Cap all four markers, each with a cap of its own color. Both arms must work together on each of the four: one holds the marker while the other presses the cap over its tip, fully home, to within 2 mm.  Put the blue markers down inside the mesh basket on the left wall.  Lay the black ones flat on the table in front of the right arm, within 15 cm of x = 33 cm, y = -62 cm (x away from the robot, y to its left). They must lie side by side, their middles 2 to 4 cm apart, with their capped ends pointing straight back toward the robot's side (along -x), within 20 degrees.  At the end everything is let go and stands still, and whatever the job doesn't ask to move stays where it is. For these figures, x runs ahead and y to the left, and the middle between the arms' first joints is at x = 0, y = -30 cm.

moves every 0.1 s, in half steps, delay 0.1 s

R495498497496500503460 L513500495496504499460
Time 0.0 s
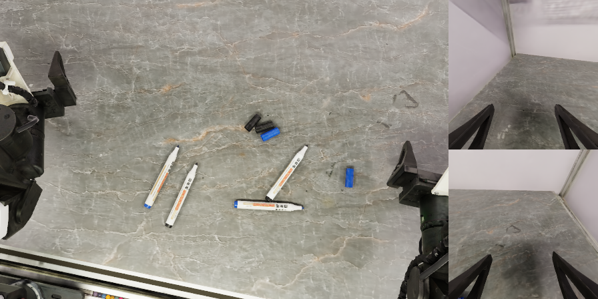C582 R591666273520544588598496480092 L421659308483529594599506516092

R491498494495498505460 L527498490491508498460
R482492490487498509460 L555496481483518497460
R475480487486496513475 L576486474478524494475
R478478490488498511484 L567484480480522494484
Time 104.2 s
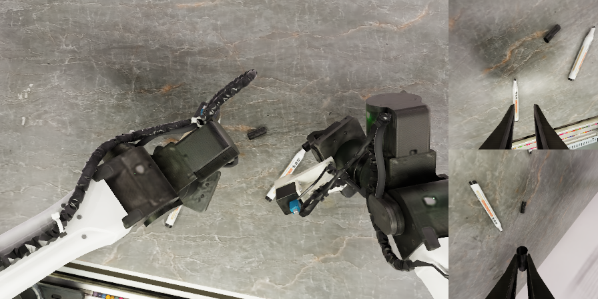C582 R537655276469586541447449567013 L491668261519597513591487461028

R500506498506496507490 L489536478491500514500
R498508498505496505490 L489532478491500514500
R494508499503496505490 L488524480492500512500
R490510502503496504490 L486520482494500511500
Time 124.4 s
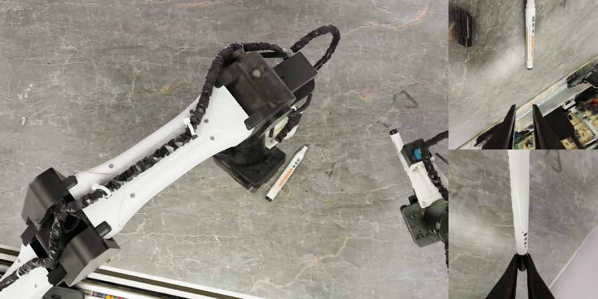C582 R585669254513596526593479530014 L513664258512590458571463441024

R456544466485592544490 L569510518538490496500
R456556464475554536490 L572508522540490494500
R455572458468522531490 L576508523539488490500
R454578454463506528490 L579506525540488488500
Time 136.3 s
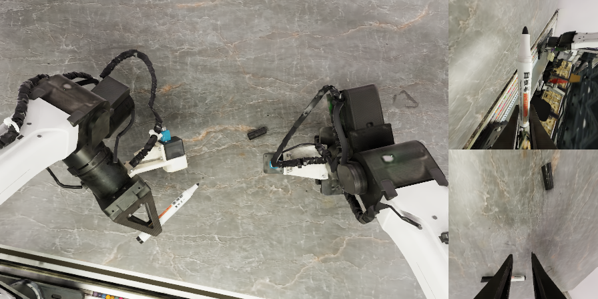C582 R544670272498598518492482598028 L476657240558550435541414470013

R432508534493474497500 L464488473492488473490
R447512521493478497500 L473490479494490481490
R450512514493478497500 L482492481495494485490
R448512517491478496500 L488492482495496487490
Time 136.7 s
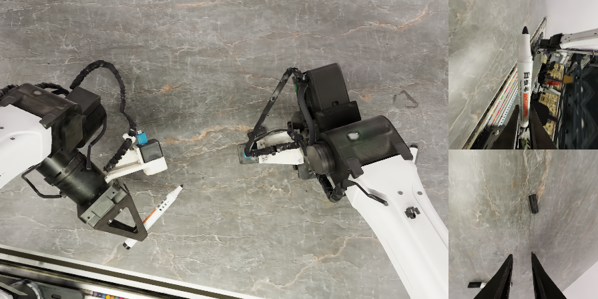C582 R534669278496598517481482597028 L471655238567541439532409474013

R435508532493474497500 L486494480493496487490
R447512519493478497500 L486496482494496491490
R457516511491478496500 L493496485495498495490
R466518505489482496500 L497498484
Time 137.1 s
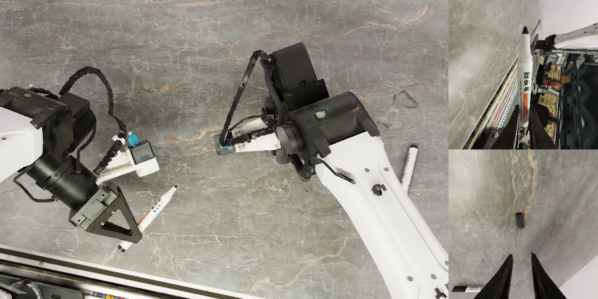C582 R525668284495598518472481594028 L470655238570538440528407475013

R464518512491482496500 L497498486
R465522507491482498500 L497500486
R472520502489484498500 L497500486494500499490
R478520501489486498500 L498500488
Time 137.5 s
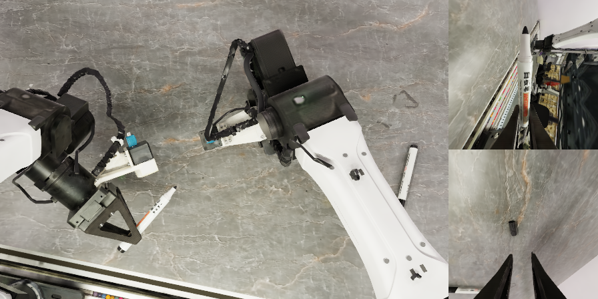C582 R518668287495598517465483592028 L470654237571537440527407476013

R485520497491490498500 L498500492
R488526490489490498500
R489532488489492496500
R490536492487492497500
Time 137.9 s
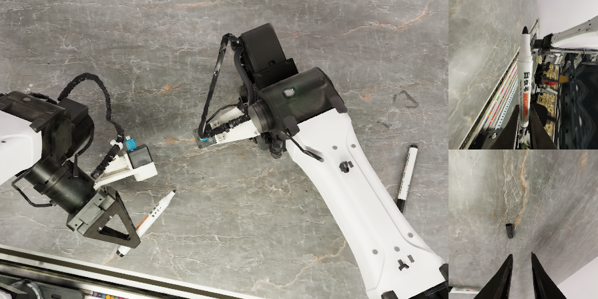C582 R517668288495599516462484591028 L469654236571536439527407477013

R490540492487492498500
R492536491489494498500
R496528489491494498500
R494522491492494500500
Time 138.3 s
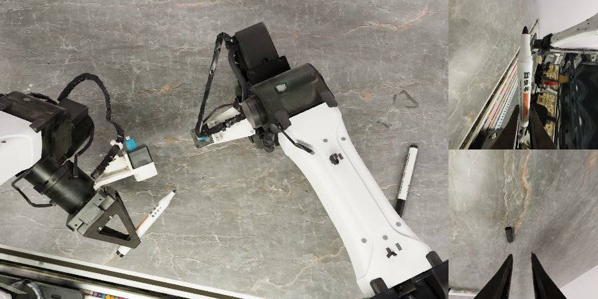C582 R516670288496599513461486591028 L469654236571536439527407477013

R496520491492494500500
R496520493494496499500
R498522490492496500500
R498520490494496499500
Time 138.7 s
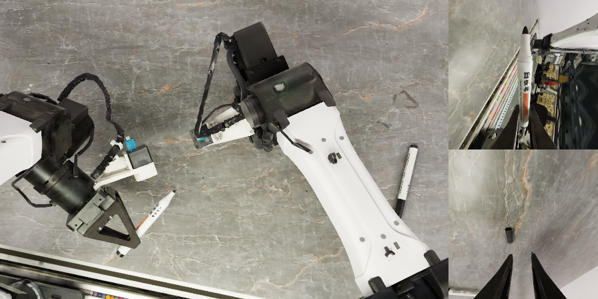C582 R516671288496599513460487591028 L469654236571536439527407477013

R498514492
R497506496
R499504496
R500504498
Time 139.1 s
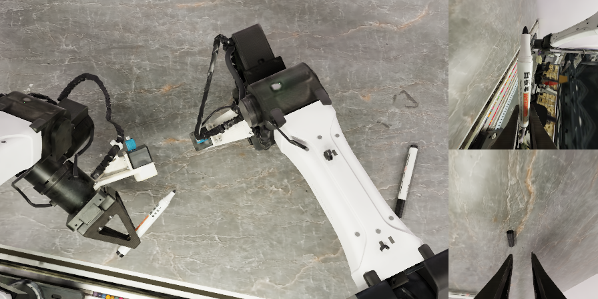C582 R515673288496599511459489590028 L469654236571536439527407477013

R502504498
R502504498
R502504498
hold
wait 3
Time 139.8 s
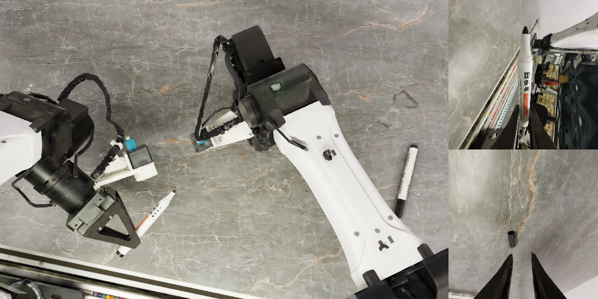C582 R515673287496599510459490590028 L469654236571536439527407477013

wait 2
R512522487493502497500
R523546471489504494500
R525544470489504494500
R517524484493504497500
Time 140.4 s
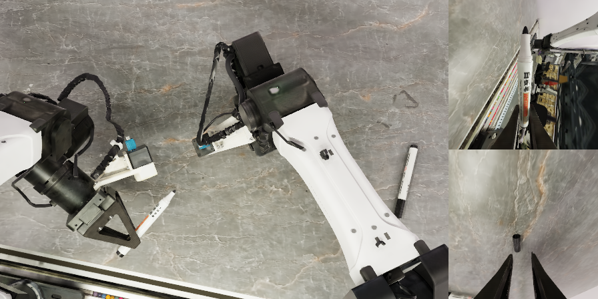C582 R517678284499600505458495591028 L469654236571536439527407477013

R507498507
R501488516507504503500
R498482519507502505500
R500502512502502502500
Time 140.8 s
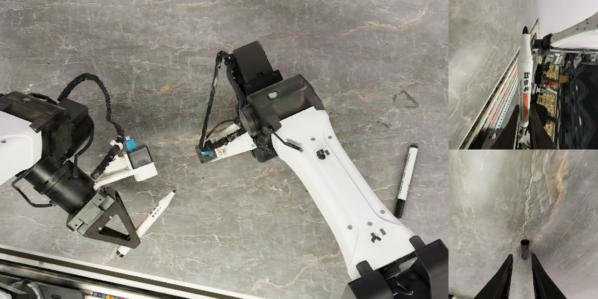C582 R518680282499600504458496591028 L469654236571536439527407477013

R506520507496504499500
R507528503493504497500
R506532501493504497500
R505522503495502497500
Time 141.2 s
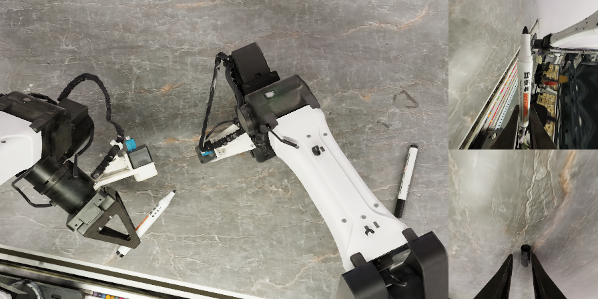C582 R518684282501600501458499591028 L469654236571536439527407477013

R505514505496502499500
R507522503496504499500
R508530500493504497500
R508536498493504497492
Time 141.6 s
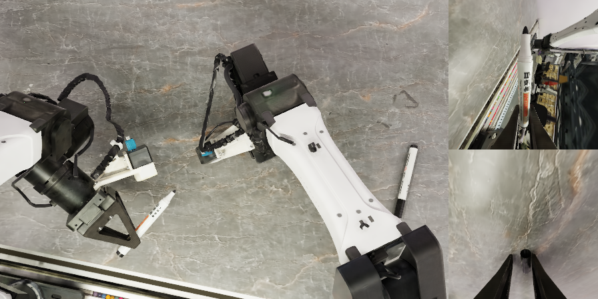C582 R518685282501600500458501591028 L469654236571536439527407477013

R509544496491502496492
R511548492489502496488
R512552489487502495492
R512552487487504495482
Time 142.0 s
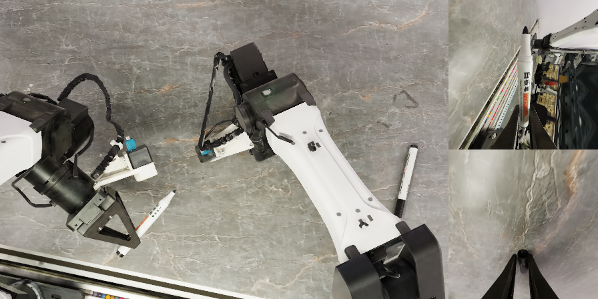C582 R517685282501600500458500591017 L469654236571536439527407477013

R513554485487504495486
R512542487491502496488
R511530492493502497488
R508500498500502500488
R507472505507504503490
R505470505507504503490
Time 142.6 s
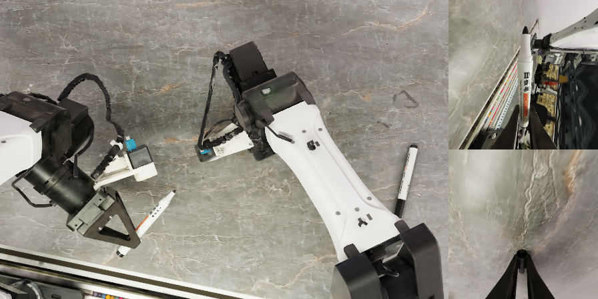C582 R517685283501600500458500591013 L469654236571536439527407477013

R502442512514502507490
R499414516521500512490
R500414518521500512490
R496404519526494519490
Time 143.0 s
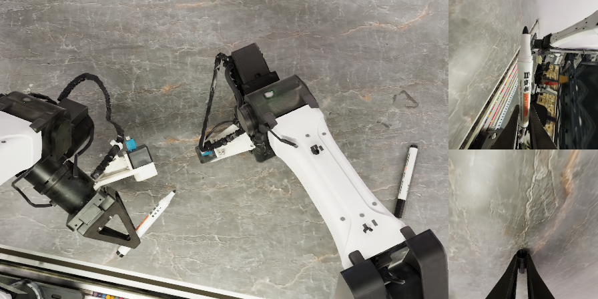C582 R517682282499600503458497591013 L469654236571536439527407477013

R495410513527486523490
R496420503528478525490
R493418507532472528490
R494418511537470531490
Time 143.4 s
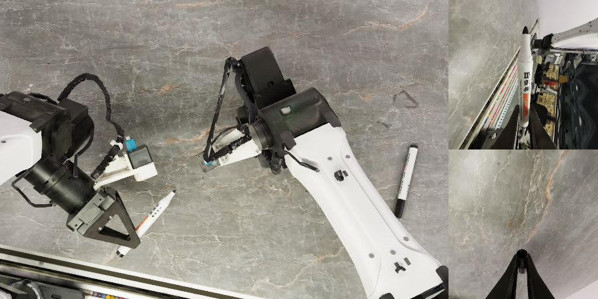C582 R516674281490599511452485587013 L469654236571536439527407477013

R493416516539468531490
R491418516543466530490 L514500509
R488416519545466530490 L530500518500500502490
R487424517542470526490 L554500536
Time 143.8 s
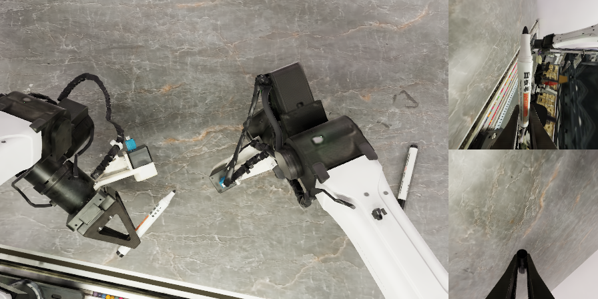C582 R516666278474594522441467574013 L470654236571536439528407478013

R485428517539474523490 L576500550
R485434517535478519490 L581502557
R490446518528484515490 L562506544
R489452515523490512490 L553506538498494498490
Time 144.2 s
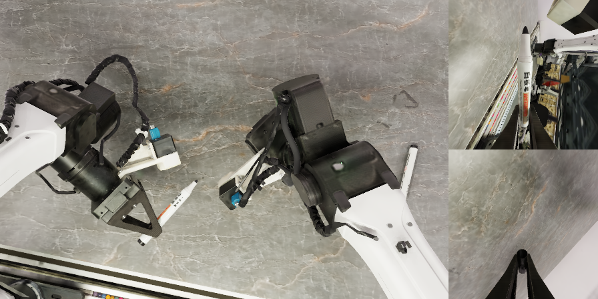C582 R515662277465589528436455563013 L478654241569538439528407475013

R488458511518494510490 L550506533498494498490
R489460506518498509490 L552504534
R487458507516498509490 L550504533
R487458509516500509490 L543504530
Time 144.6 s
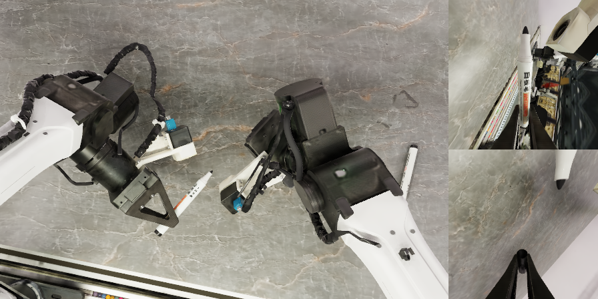C582 R514661277463588530435452559013 L484654244570538439530408476013

R486458509516498509490 L538504525
R487462507514498509490 L533504522
R487462507514500507490 L533504520
R485462505514500507490 L533504520501500494490
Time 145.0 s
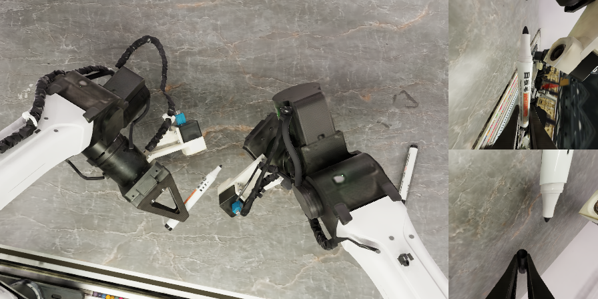C582 R513661276462587531435451558013 L487655246570538440531408477013

R482462504514500507490 L535504519501500494490
R485462505512502508490 L530504518501500494490
R492462510512504508490 L526504517501500494490
R495462513512504508490 L521502514501498494490
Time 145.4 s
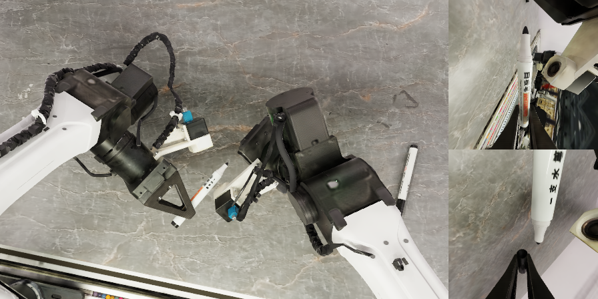C582 R511661275461587530434450557013 L489655247570538439531408477013

R497462513512504508490 L519502514501498494490
R497462513511504506490 L519502512501500494490
R497462513511504506490 L517502511501500494490
R497464513511504506490 L514502509
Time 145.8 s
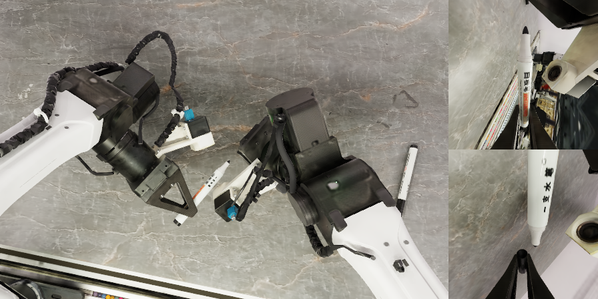C582 R511660275460586532435449556013 L490655248570538440530407478013

R498476511509502504490 L509500506
R499490506 L505498503
hold
R502504502
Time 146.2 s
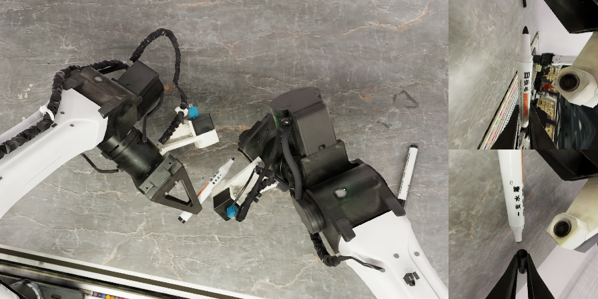C582 R510656276458583536437445555013 L492655249571536440528407477013

R502504500
R502504500
R502504500
R502504500
R502504500
R502504498
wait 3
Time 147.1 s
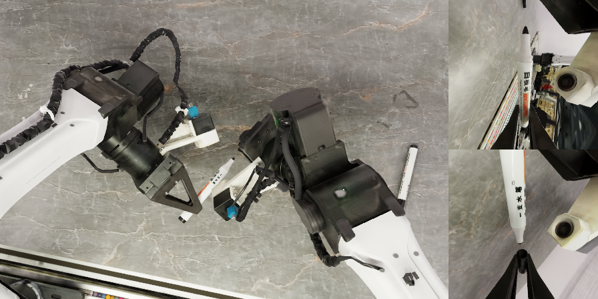C582 R511657276459584536437445555013 L492655249571536440528407477013

hold
R498500498 L495504503
R493500495 L489508508
R492500491 L491508508
R490500490 L491506504
R493498493 L493502504
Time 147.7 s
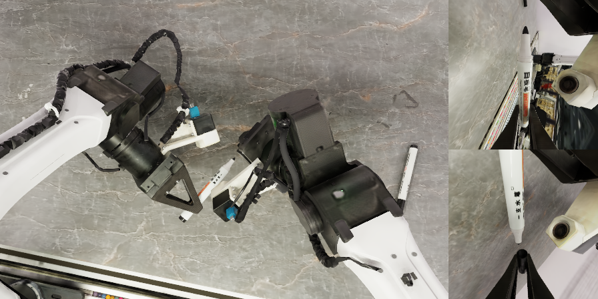C582 R510657275459584536436446555013 L492656249571536439528407477013

R495494497 L493500504
R496492501 L493500504
R498492500 L493500504
R493492495 L493500504
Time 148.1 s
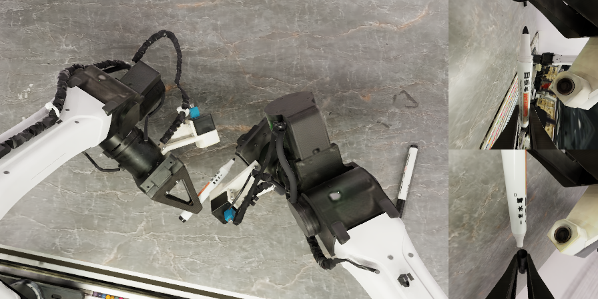C582 R510658275459584535436446555013 L492657249571536439528407477013

R490492492 L495500503
R487492488 L496500501
R489494488
R489496488
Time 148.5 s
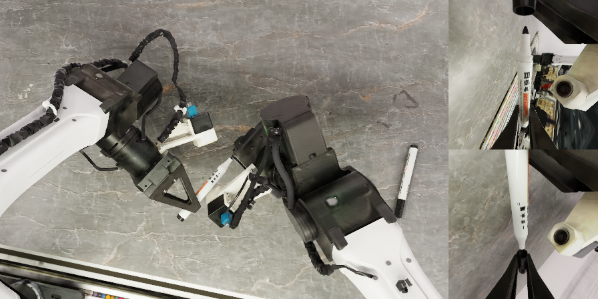C582 R508657274459584536436446555013 L491656249571536439528407478013

R489496488
R493498493
R495498497
hold
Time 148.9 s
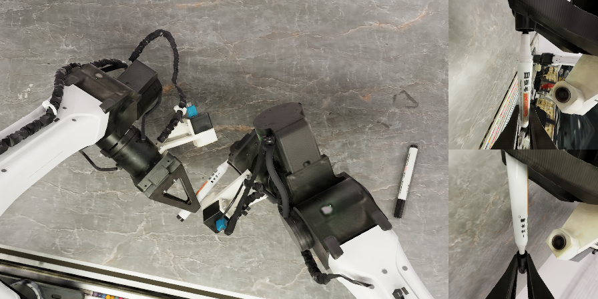C582 R507657272459584535436446555013 L491656249571536439528407478013

hold
R495498497
R492500491 L500502500
R487500484
R484498481
R473500467495496503490 L506496511505498493490
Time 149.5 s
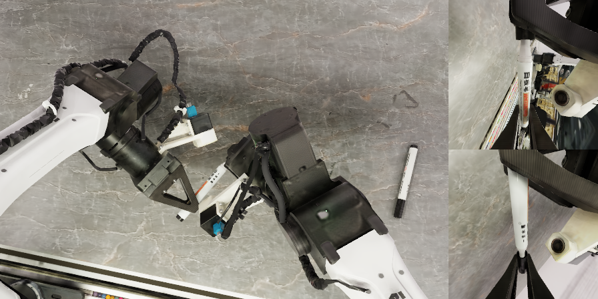C582 R506657270459584535436445554013 L491657249571536439528407477013

R464504452489490506490 L512492520510496488490
R457506439482484510490 L521486532514494481490
R445508419474476513490 L528480545519492474490
R434510397467470517490 L534472554524492467490
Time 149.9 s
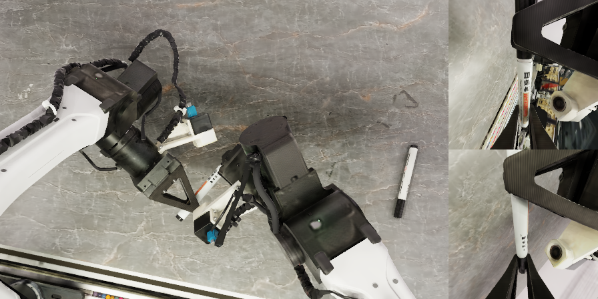C582 R504657268458584535436445554013 L491657249570537439528407477013

R422510377460462523490 L540466567530490459490
R426510380460464523490 L540466565528490459490
R427508382460464523490 L540466565528490459490
R440506408469472519490 L533474552522492467490
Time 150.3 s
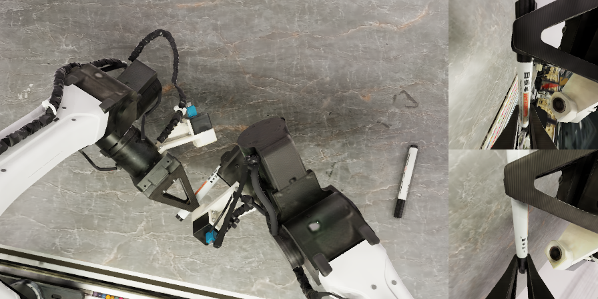C582 R503657268458584535436445554013 L491657249570537439528407476013

R454506434476478513490 L526480539518494476490
R466504452484486509490 L520486529512494481490
R474502464487490507490 L515490522507496486490
R482502473491494504490 L511492516506496491490
R482502473491494504490 L511492516506496491490
R488500482493496504490 L508494511503498493490
R494500489495498503490 L505496505501498496490
R497498495496500501490 L505496503501498496490
R500498500498502500490 L502498502500498498490
R503496504500504500490 L502498498498500500490
R506496509502506500490 L499500496
R511496512504506497490 L496500493495500503490
R511494516504508497490 L496502491495500505490
R511494516504508497490 L496502491495500505490
R511494514504506499490 L496502491495500505490
R509494514504506499490 L496500491495500505490
R509494513504506499490 L496500491495500505490
R507494513504506499490 L496500491495500503490
R509494513504506499490 L496502491495500503490
R506494511504506499490 L496502493495500503490
R506494511504504499490 L496500493495500503490
R504494511504504499490 L496500493495500503490
R504494511 L496500493
R504494511 L496500493
R504494509 L494500493
R504494509 L495500495
R504494511 L497502495
R504494511 L497500495
R504494511 L497502495
R504494511 L497502496
R498496502502500500490 L500500500500500500514
R491498496498498502490 L503498505502498498512
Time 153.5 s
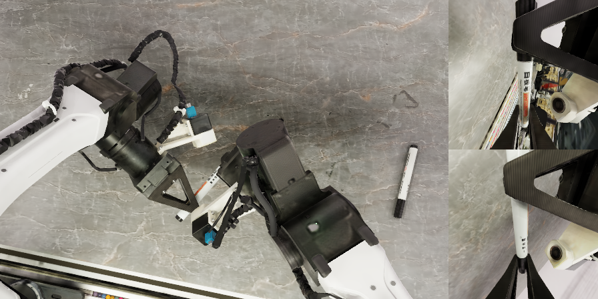C582 R504657268459584536436446555013 L491657249570537439528407477013

R493498495 L503498505502498498510
R481502479493490506490 L509498516511500492500
R477506470489486506490 L508494527516500489500
R477508468487484507490 L503490534518500488500
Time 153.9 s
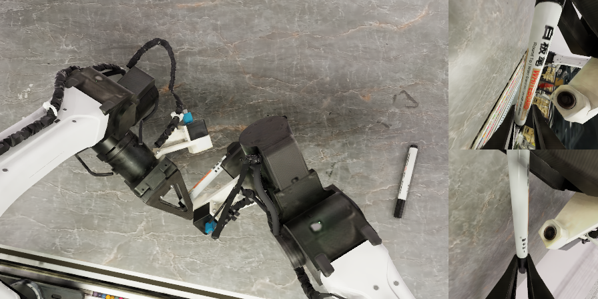C582 R506656272464583543439444556013 L489657246569536437534407485024

R506514460484492503490 L489484547520502488500
R535520452484500499490 L478476562524502487500
R562528446481508496490 L478478564531506490500
R577542439476512493490 L480486553532508496500
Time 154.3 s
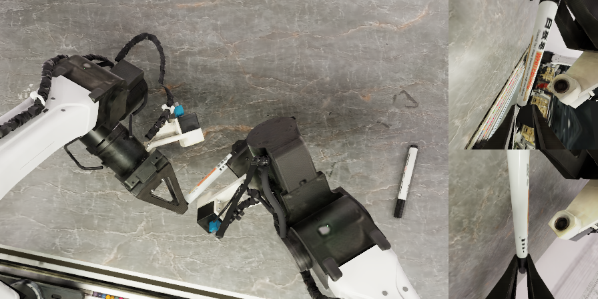C582 R511654271466582546442443558013 L485653251570537438535408484024

R577548439474512491490 L484494542533512499500
R555548442474506493490 L491498537530510498500
R555548440473506495490 L490498543535508499500
R559548439473508495490 L491496545537508503500
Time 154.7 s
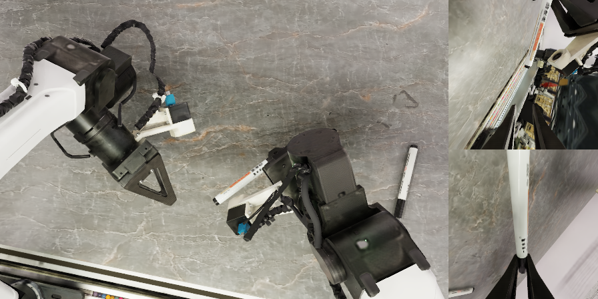C582 R523656269475585547446447566013 L481652252565542437538410479024

R571550437471512496490 L489492547542508504500
R551546441473506497490 L495490546541506500500
R551546441473506497490 L493486546541504502500
R553548438471506498490 L492484549544502503500
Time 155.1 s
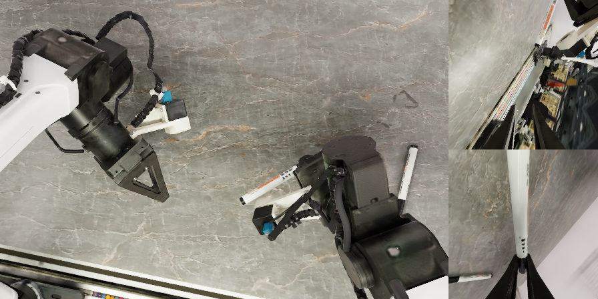C582 R535658267483587547452451573013 L479652253560550438543414472024

R566552435469510496490 L490484553546502505500
R549548439471506500490 L494484552543502501500
R546548437469504500490 L495486554544500503500
R550550437469504500490 L495486556544500503500
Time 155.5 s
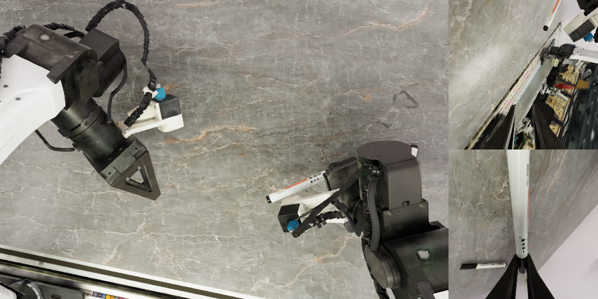C582 R547660265492589545460456580013 L475650255555560442549420464024

R562552434467508501490 L494484558548498504500
R542548436470502502490 L498484560545500501500
R540546437470502504490 L498484562547498501500
R542546436470502504490 L499484566549496502500
